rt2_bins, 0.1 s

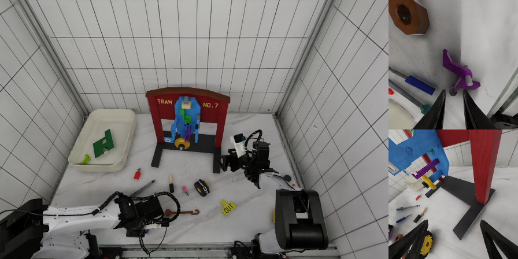R 370 -196 126, 61 68 -40, 59 -73 -35, 92. L 119 149 16, 20 7 -98, -98 2 -20, 30. Camera -120 -62 880, 64 0 -76, 0 -100 0

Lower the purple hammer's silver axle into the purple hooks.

0 128 128 128 128 128 128 0 128 128 128 128 128 128 172
